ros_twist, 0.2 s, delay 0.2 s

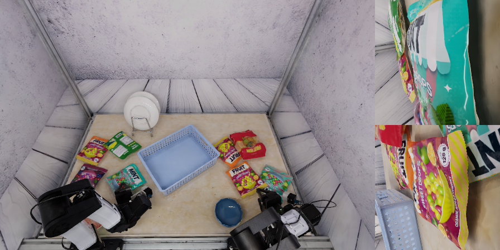R 185 -361 73, 81 28 -51, -49 -14 -86, 46. L 238 243 29, 85 37 -38, -37 -9 -92, 45. Camera -134 -54 893, 66 0 -75, -1 -100 -1

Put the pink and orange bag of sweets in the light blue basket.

right_twist: {linear: {x: 0.000, y: 0.000, z: 0.000}, angular: {x: 0.00, y: 0.00, z: 0.00}}
right_gripper: {position: 0.046}
left_twist: {linear: {x: 0.003, y: 0.001, z: 0.001}, angular: {x: 0.02, y: -0.01, z: 0.02}}
left_gripper: {position: 0.046}
